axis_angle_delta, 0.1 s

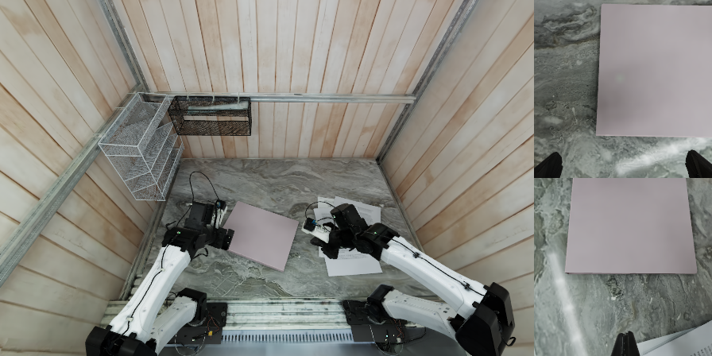R 195 -101 140, 25 55 -79, 93 -37 4, 0. L 236 239 142, 50 -17 -85, -34 -94 -2, 93. Camera -126 72 876, 65 -1 -76, -1 -100 1

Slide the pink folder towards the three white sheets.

right position: -1.4 0.5 -0.2; rotation: -0.19 0.51 0.84 4.7
left position: -0.8 -0.5 0.3; rotation: -0.08 0.81 -0.58 2.6
